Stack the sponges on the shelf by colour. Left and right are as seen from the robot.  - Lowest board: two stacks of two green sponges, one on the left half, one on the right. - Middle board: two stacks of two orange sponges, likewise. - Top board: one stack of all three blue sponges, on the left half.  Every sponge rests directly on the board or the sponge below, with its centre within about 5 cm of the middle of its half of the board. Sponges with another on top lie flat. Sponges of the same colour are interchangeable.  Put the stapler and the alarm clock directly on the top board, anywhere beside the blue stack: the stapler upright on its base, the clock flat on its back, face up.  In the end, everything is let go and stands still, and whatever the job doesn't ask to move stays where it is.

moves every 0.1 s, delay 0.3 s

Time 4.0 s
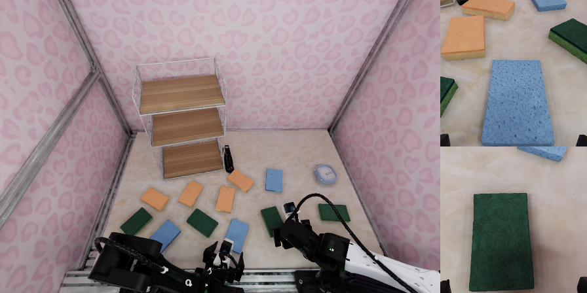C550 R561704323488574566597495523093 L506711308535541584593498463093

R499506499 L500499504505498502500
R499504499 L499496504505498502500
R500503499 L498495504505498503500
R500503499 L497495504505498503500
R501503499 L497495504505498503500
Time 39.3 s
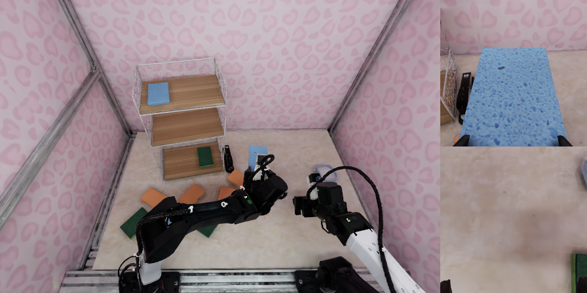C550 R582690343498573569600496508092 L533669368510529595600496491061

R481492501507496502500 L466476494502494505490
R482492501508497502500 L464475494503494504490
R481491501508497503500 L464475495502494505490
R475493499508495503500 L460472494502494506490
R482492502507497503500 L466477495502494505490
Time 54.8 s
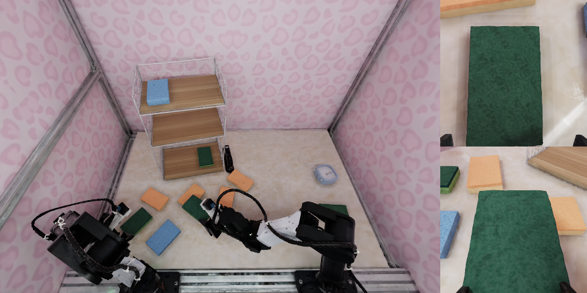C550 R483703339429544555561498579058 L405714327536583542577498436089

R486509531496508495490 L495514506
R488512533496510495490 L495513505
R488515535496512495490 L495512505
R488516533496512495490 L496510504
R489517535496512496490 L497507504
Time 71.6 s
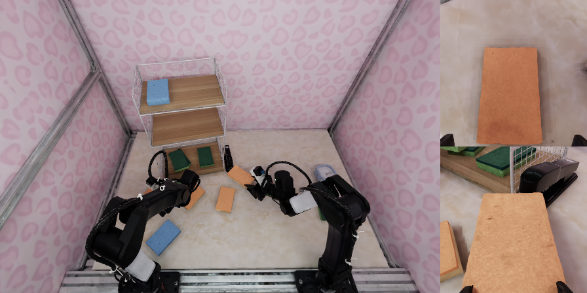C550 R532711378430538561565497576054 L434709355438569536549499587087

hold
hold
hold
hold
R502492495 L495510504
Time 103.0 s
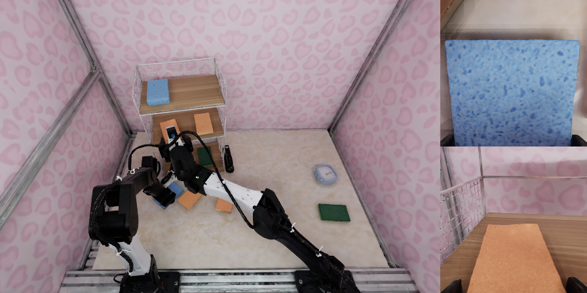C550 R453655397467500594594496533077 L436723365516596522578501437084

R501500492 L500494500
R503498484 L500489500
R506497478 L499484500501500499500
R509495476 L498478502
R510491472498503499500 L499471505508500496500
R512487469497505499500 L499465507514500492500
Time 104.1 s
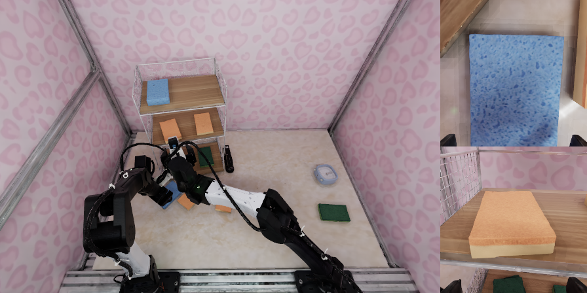C550 R457662386473509596596492528077 L435715363521594529580501440084

R536489470495514505500 L501477501515503490500
R527486476497510505500 L502480503513503493500
R526490475498509505500 L502480503513504493500
R527494474498509504500 L501480502514504493500
R531499471497510504500 L498480499515503492500
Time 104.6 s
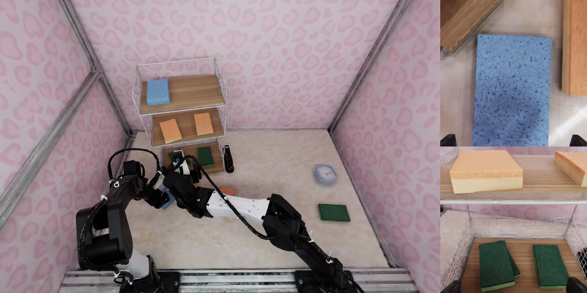C550 R465669374486519597598492516077 L434711361530587538581498441084

R524490476498508504500 L500481501513503494500
R525491476499508505511 L500482501514504493500
R528493475499509505511 L499483501515504493500
R533500472498510504505 L496484497516504492500
R525494477499508504500 L499484500514504494500
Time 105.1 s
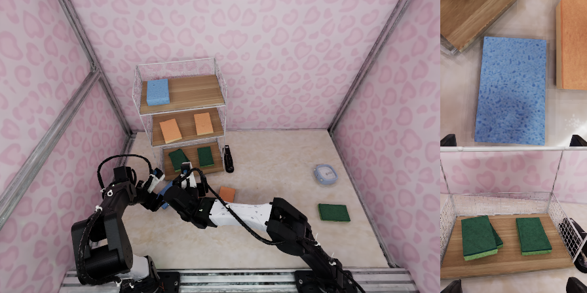C550 R473677365495525597599492507079 L433708360536581546581497442084

R525496477500508503500 L499484501515505494509
R528499476500508503500 L499485500515505494509
R533503473499509502500 L497487497516504493506
R526496478500507502500 L499487499514504494500
R526497479501507502500 L500488500516505494500
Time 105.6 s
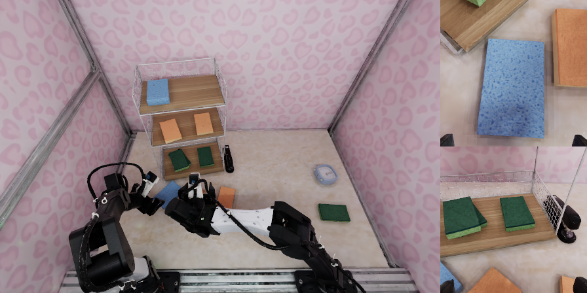C550 R480685357503530595600494499087 L430707357542573554582496442089

R529501479501508502500 L500489501517505494500
R533507476500509502500 L498492499517505493500
R526500481501507501500 L500491501515505495500
R525504482502507501500 L500493503515506494500
R525507484502507500500 L502496502515506494500
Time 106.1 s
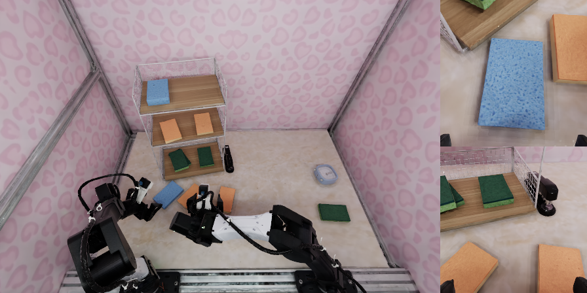C550 R489694349511535593599495490087 L428708354546564561582495443092

R526512484501507498500 L501499501514505493500
R523513485501506497500 L502497501514504494500
R517510489501504496500 L502493504513504496500
R516513492501503495500 L502493505513504497500
R514513495501502494500 L502494506512504496500
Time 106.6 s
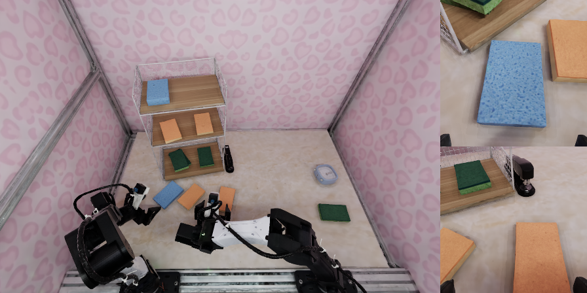C550 R495699343517538591598501481087 L427710353552555566581495441092

R512512496501502494500 L502496504511504496500
R511511497500501493500 L502495504511503496500
R510509498500501493500 L502494504511503496500
R510508498500501493500 L502494504510503496500
R510509498500501494500 L502494504510503496500
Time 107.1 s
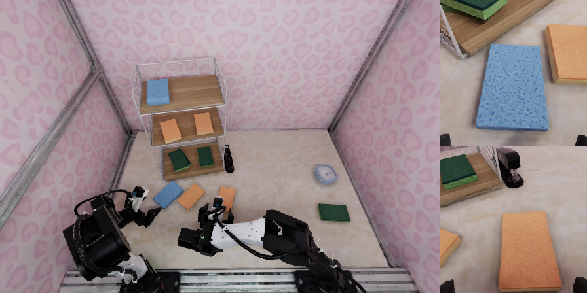C550 R499704342521538590597503476087 L427712354554548569580496440092

R510510498499501493500 L502494503509503496500
R509507498499500493500 L502493502508502497500
R509504498499500493500 L502492502507502497500
R508502498499499493500 L502491502507502498500
R508502498499499493500 L502491502506502498500
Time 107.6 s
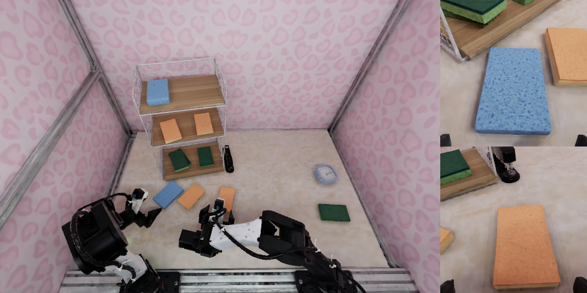C550 R499708342522538590597503475087 L428713355556543571579496439092

R508502498499499493500 L502492502505502497500
R507501498500499493500 L502493501504502498500
R506500498500499494500 L501495501503501498500
R505500499500499495500 L500497501
R503499499500499496500
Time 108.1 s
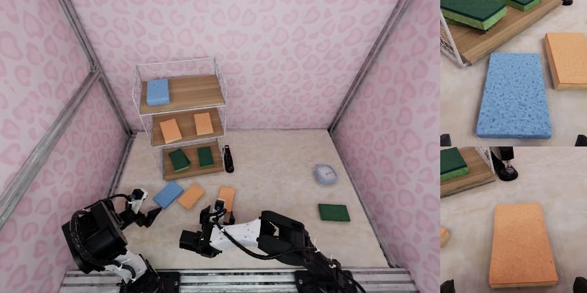C550 R500708341523539589597502474087 L428712355557540572579498439092

R501498500
R500498500
R499498500
R499498500
R499498500
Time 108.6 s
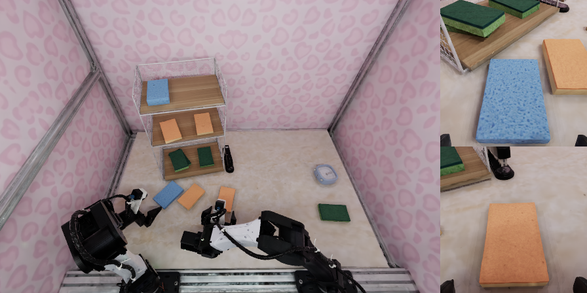C550 R502709341524538589597497475087 L428711355558537572578498438092

R499498501
R499498501
R500498501
R499498500
R499498500
R502504509 L506506508
R504511519 L512512516
R504518520 L514519517
R501520519 L510523516
R496519513501499503500 L500521514500497502500
R495521508501498503500 L497518512501497503500
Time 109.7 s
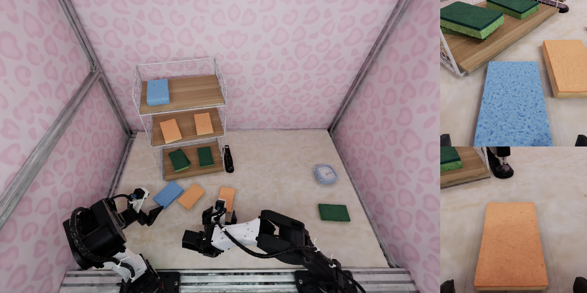C550 R503711343525538589597495475087 L431713357560536571577498436092

R496520505 L497515509501497504500
R496518504 L499513507501498503500
R496513504 L499509505500498503500
R497508504 L499505504499498503500
R498506503 L499502503499498502500
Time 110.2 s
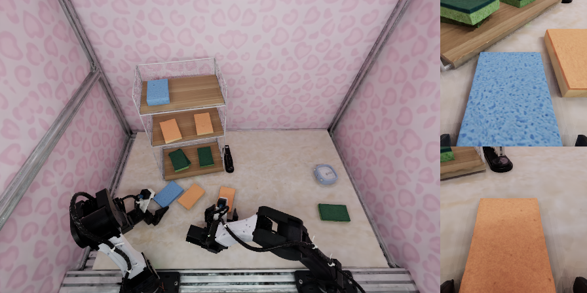C550 R504717347524538589597495476087 L433720360561536571577497436092

R499505502 L500503502499498502500
R500505502 L499503501499498502500
R500505502 L500503501498498501500
R500504502500501501460 L500503500498498501460
R501503501500501500460 L500502500498499500460
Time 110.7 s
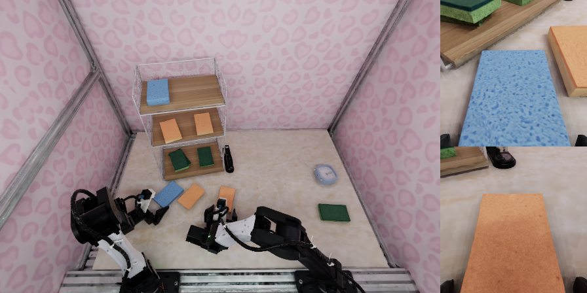C550 R504719348523538590597496477087 L433721361560535572577499436092

R500501500500500500460 L500501499499499500460
R500501500500500500460 L500500499499499500460
R500498500500500500460 L500498499499499500460
R500496500499500500460 L500495499499500500460
R500491500 L500490499
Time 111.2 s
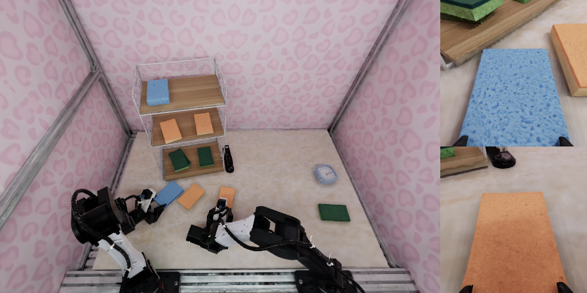C550 R504719348523537590597497476054 L433722362559536572578499437062

R500486500 L500486499
R500476500 L500477500
R500466500 L500470501
R499467500 L499476502
R496469501500500504490 L499484503
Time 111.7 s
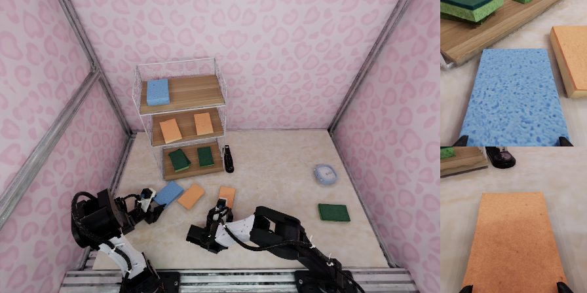C550 R504719348523537590597496476054 L433720361558538572579498438062

R493474501501500505490 L499493502
R493478501501500505490 L499495502
R493478501501500505490 L498494503
R493478501501500505490 L498493504
R494480501501500505490 L498493504
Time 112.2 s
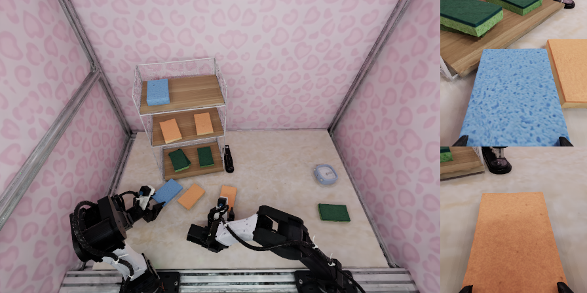C550 R505716348525537589597493476054 L434715360558538572579497438062

R495486501500500504490 L499494503
R498494500 L500495502
L501496501
R501504499 L501497500
R500504499 L501498500
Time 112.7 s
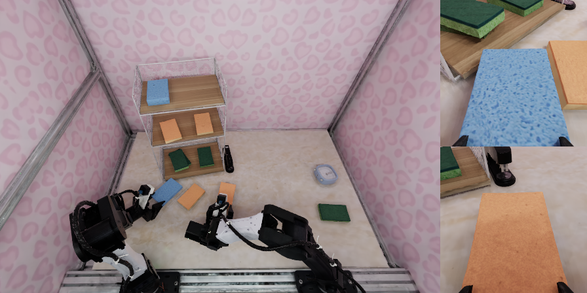C550 R504710348523537590597497476054 L433714361558538572579497438062

R500504499
R500504499 L501498500
R500504499
R500503499
R500503500
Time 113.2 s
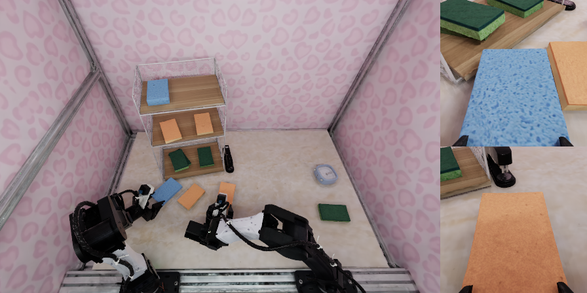C550 R504710348523537590597497476054 L433714361558538572578498438062

R500503500
R500502500
R500502500
R500502500 L501486500500497500490
R500502500 L503471500500494499490
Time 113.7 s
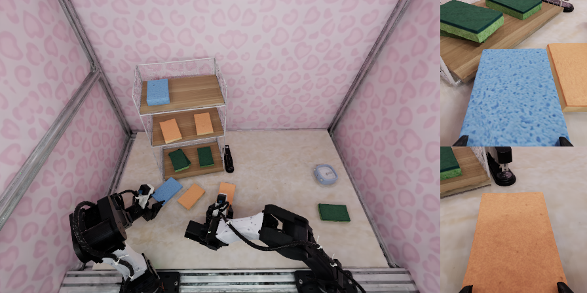C550 R503710348523538590597497476054 L433713361559537572578498437062

L503460499500492499490
L505462494497490497490
L505471489494488495490
L505475487492487493490
L503488489491488493490
L503488490491488493490
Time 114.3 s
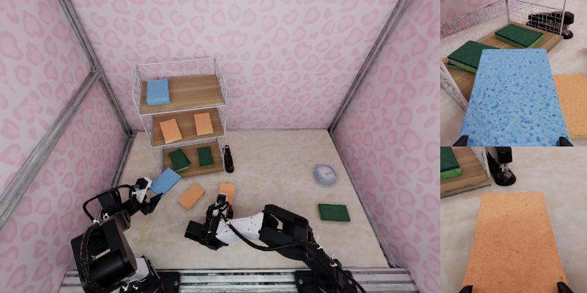C550 R503710348523538589597497476054 L434695362555531577580507440062

L503486491491487493490
L504477490493486494490
L501481493495487495490
L499479496495486495490
L499475497496485495490
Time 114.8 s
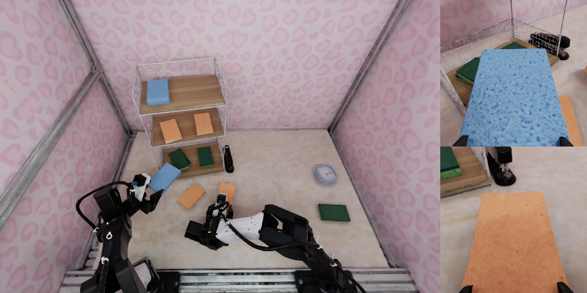C550 R503710348523538589597497476054 L438682358550529582585504447062

L500466497498484496490
L497471499499486497490
R495480508502496500490 L499463499500483496490
R490460517504493499490 L502455499500480494490
R485439521506489500490 L507441500503477494490
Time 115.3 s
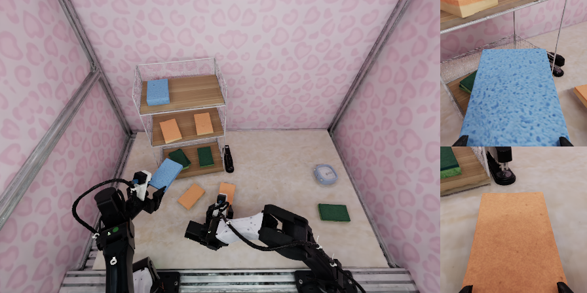C550 R504711348523538589597497476054 L443669353544526586589502454062

R482419523508487501490 L504430502506473494490
R485430516508490503490 L491453507503475495490
R483429512508489502490 L485459515501472494490
R484431509508487500490 L484458521501469495490
R484422512509485500490 L494443528503470496490
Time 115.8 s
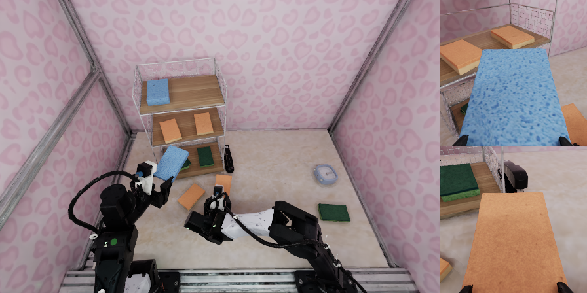C550 R500699354516534592599495485054 L454646349539517591592502461062

R484410515511484503490 L492430532506468496490
R489428512509488504490 L479450527506469497490
R488430519509489504490 L475455532504470497490
R485430525508488504490 L477458539502472498490
R483425539508488505490 L478445550502474497490
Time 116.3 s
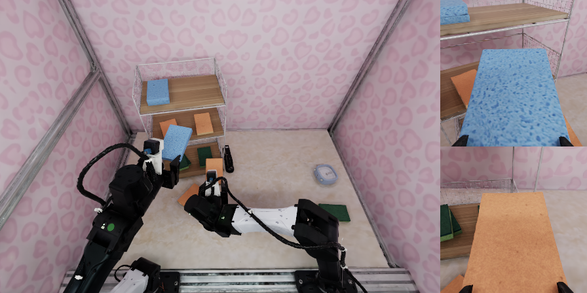C550 R494676359502527596600493499054 L460626356522516596597500477062

R487434532507491507490 L482460538502480497490
R487438536507491507490 L479472540498482497490
R487455534505491505490 L475481536496484498490
R485461538504492504490 L473474543497484497490
R487470540503493502490 L476482543495486498490
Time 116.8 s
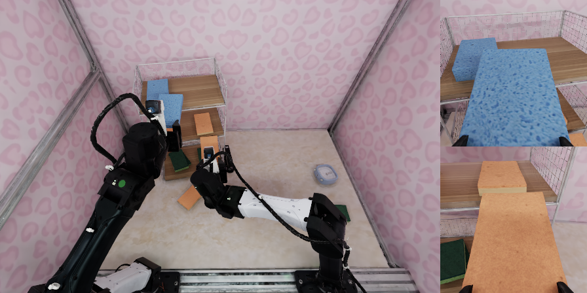C550 R492658371494521598599493507054 L458611372501516599600501499062

R490481529502494501490 L481494532495490498490
R490486526501495500490 L482499532494491498490
R489486525501495501490 L480503534493492498490
R489484525502496502490 L480500535494492498490
R492487524502496503490 L481508534495493498490
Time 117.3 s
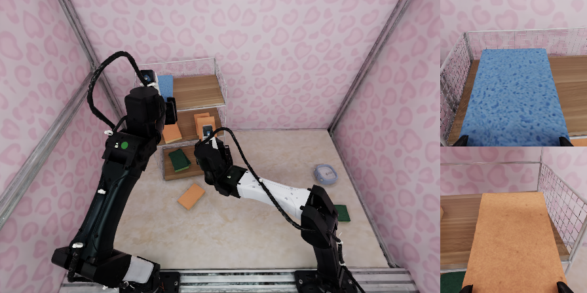C550 R490649386490518598599495511054 L452602387489522597599500511062

R495490522502496502490 L484515528494494498490
R494489518502496503490 L486513523496495498490
R494490515503497503490 L488510521499495498490
R493489512503497503490 L490510517501495499490
R494489511503497504490 L490509516502494499490
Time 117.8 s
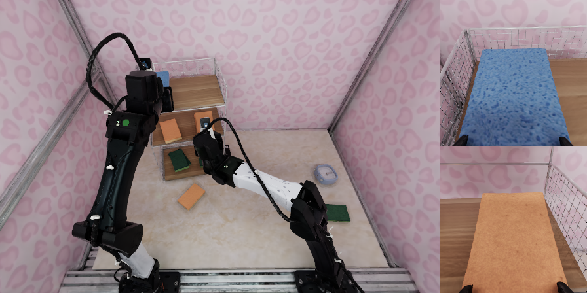C550 R488650396488520597599494513054 L447604398486531594599501514062

R495487508504497504490 L490508515502494499490
R497486508504498504490 L490504515503494499490
R496485508504498504490 L490502516504494499490
R495486510504498505490 L490505517504494499490
R495486510504498505490 L490508518504494499490
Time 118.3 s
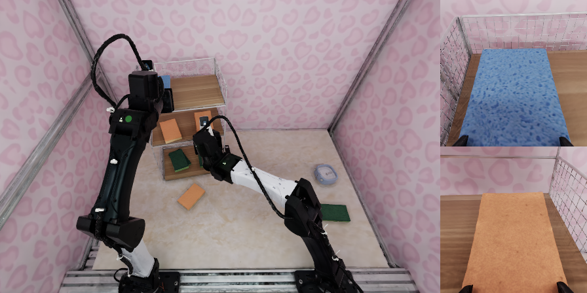C550 R487653400487522597599493514054 L447608400487535593599501514062

R496486509504498505490 L490509518504494499490
R497485507504498505490 L490503514504494499490
R497483504504498504490 L491496511506494499490
R497483504504498504490 L490494510505494499490
R497483503504498504490 L490495510505494499490
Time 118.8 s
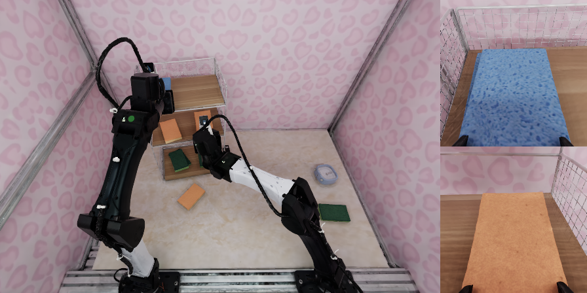C550 R486654402488522597599493514054 L446612403487536593599501514062

R498484503504498504490 L490495509505494499490
R498484503504498504490 L490495509505494499490
R498484503504498504490 L491496508504494500490
R498485502504499504490 L493500507503495500490
R499487501503499504490 L495503505501496500490
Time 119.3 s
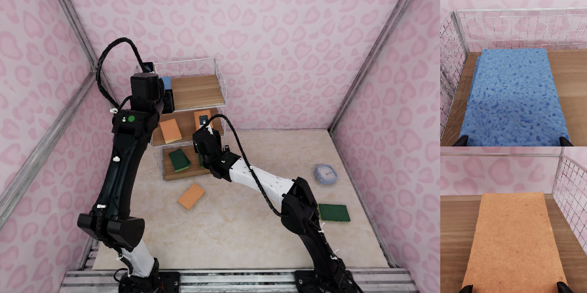C550 R486654403487521597599493515054 L446611403487534593599500514062

R499491500502500503490 L497503503
R500494499
R501496499
R501497499
R501498499 L501498499
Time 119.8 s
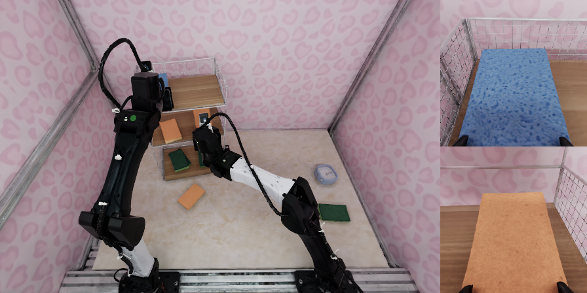C550 R485651403485518597599496516054 L444611406482531593598499519062

R501498499 L501498499
L501499499
L501498499
L501498499
L501498499
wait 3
L501502499
L501502499
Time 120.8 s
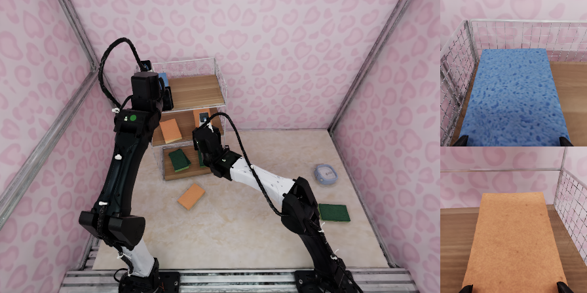C550 R485651404485518597599496516054 L444610406482531593598499520062

L501502499
R501500500500500500524 L501502500499501500524
R500500500500500500524 L501502500499501500524
R500500499500500500521 L501501500500501500521
hold
hold
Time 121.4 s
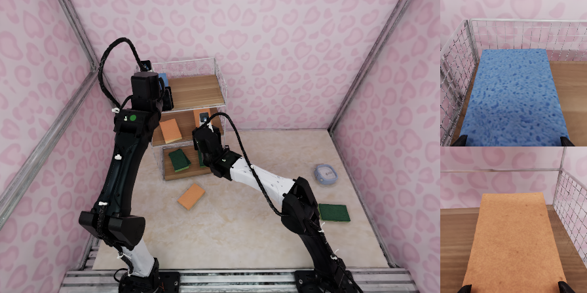C550 R485651404485518597599496516066 L444610406482531593598499520074

hold
R501498492 L503499494
R501496484500499500500 L505497488
R503494478 L505494482
R503490473 L504488475
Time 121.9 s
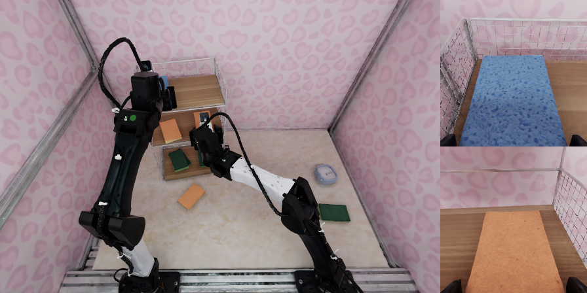C550 R485651404485518597599496515077 L444610406482531593598499519084

R507488471500502502500 L504486468
R513491471499505502500 L504488464501499500500
R526500474496510501500 L506498464499500500500
R536509477494514500500 L508506466498501500500
R537515482493514499500 L507511471
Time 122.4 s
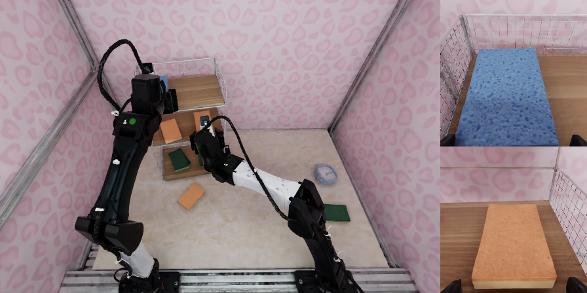C550 R487648396486518597599495515077 L446610401484532594599499517084

R541520486493514498500 L508517475498501500500
R543523488492515498500 L508521477499502500500
R547526489492516498500 L509524477500503499500
R539521493493513498500 L507512483502502499500
R541522493493513498500 L507510486504503498500
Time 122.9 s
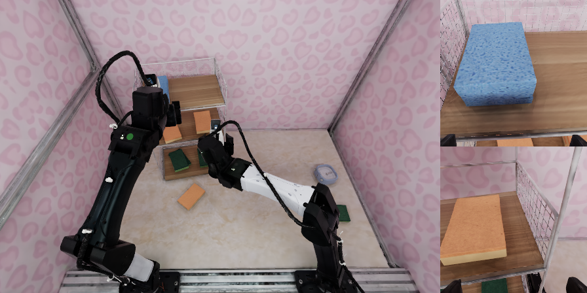C550 R498648389500523597600498501077 L451614389488535593599500513084

R545524495493514498500 L507513487505505498500
R552528494492516498500 L508524484503507498500
R541523495493513498500 L508514489503506498500
R541523495493513498516 L508511491505507498500
R543525494493514498516 L507514491506508499500
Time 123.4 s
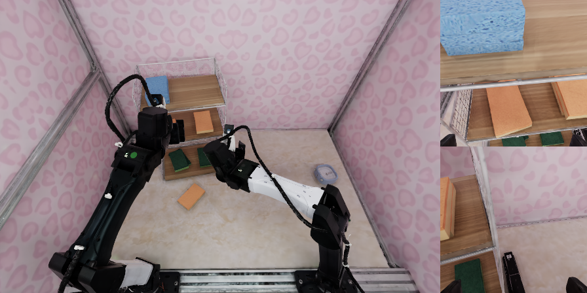C550 R511654386514529595599499486077 L453626382492539592600501508084

R550528494492515498508 L506525487504509500500
R542523494494513497500 L505515491504508500500
R543523494494513497500 L504513493505508500500
R544524494493514498500 L502515493506509499500
R550527493492515498500 L502525489505510500500
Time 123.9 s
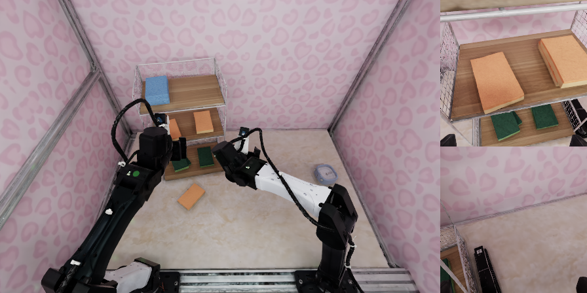C550 R524660385527536589596500471092 L455639377501541591600500499084

R542523494493513497500 L502516492505508500500
R542524493493513497500 L503514493506509500500
R542525492493513498500 L502515493507510500500
R549528492492515498500 L500524489506511500500
R541524492492512497500 L502515492506509500500
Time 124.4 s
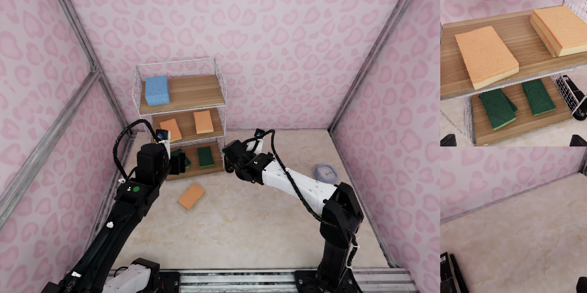C550 R538665385540542582590501456092 L455650373509540591600499491084

R541524492492512498500 L503513492506510500500
R541526491492512499500 L502514492507511500500
R546530491491514500500 L499524488506512500500
R538526491491511499500 L501517491505511501500
R537526491491511500500 L504516491506512501500
